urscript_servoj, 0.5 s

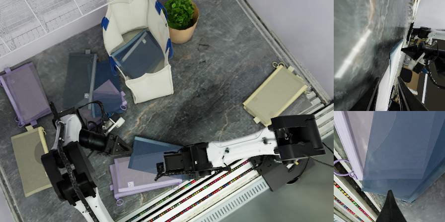R joints 68 103 60 -43 1 0, 123 -12 18, 4 7 -100, 92 -38 1, 0. L joints -7 139 93 -92 45 54, 271 150 34, -62 -64 -46, -27 -38 89, 38. Camera 102 87 1010, 22 -13 -97, -51 -86 0
servoj([1.1890, 1.7926, 1.0387, -0.7430, 0.0168, -0.0065]) # right
rq_move(255) # right
servoj([-0.1288, 2.4225, 1.6254, -1.6052, 0.7819, 0.9338]) # left
rq_move(154) # left

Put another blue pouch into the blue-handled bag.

servoj([1.1920, 1.8008, 1.0280, -0.7504, 0.0107, -0.0030]) # right
servoj([-0.1917, 2.3809, 1.5158, -1.4535, 0.8526, 0.8820]) # left
rq_move(153) # left
